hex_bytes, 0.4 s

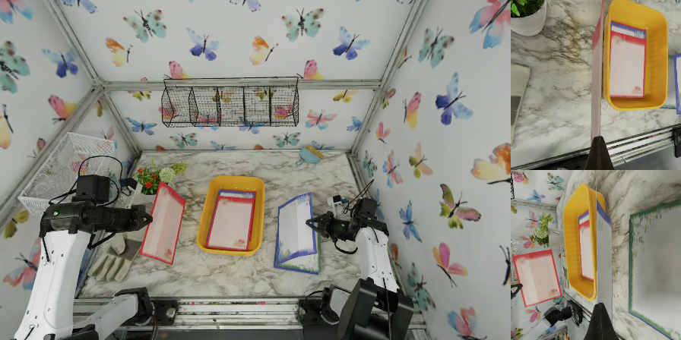R 183 730 363, -73 51 45, 53 84 -10, 1. L -330 631 327, 33 85 42, 94 -34 -6, 1. Camera 901, -1 77 63, 100 1 0

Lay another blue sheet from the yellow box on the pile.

7E2A378357807F67D0FFF800800800800800800FFF
